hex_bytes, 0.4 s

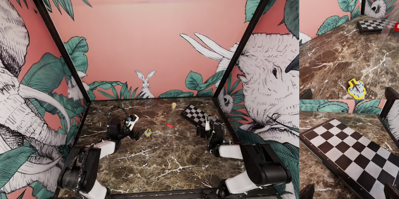R 383 771 486, 12 46 88, 99 -12 -7, 97. L -70 715 462, 71 32 63, 66 1 -75, 96. Camera 850, 0 72 70, 100 0 0

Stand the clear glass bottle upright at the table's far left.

80080080080080080000089E9DAAC24F78CF89B02D
